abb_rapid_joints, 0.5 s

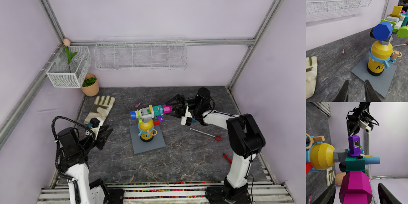R joints 18 110 67 53 -85 -78, 349 -18 263, -20 98 1, 5 0 100, 68. L joints 28 44 31 -22 59 32, 256 272 229, 76 -58 -29, -61 -79 -1, 23. Camera -110 67 878, 63 -2 -77, -2 -100 0
T_ROB_R: MoveAbsJ [18.0,110.5,66.8,53.1,-84.5,-78.1], vmax, fine, tool0;
T_ROB_R: g_MoveTo 68.0;
T_ROB_L: MoveAbsJ [28.5,44.0,31.1,-22.0,59.4,31.6], vmax, fine, tool0;
T_ROB_L: g_MoveTo 22.6;

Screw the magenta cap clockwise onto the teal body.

T_ROB_R: MoveAbsJ [18.2,110.8,67.2,52.6,-84.4,-77.8], vmax, fine, tool0;
T_ROB_R: g_MoveTo 67.7;
T_ROB_L: g_MoveTo 22.3;
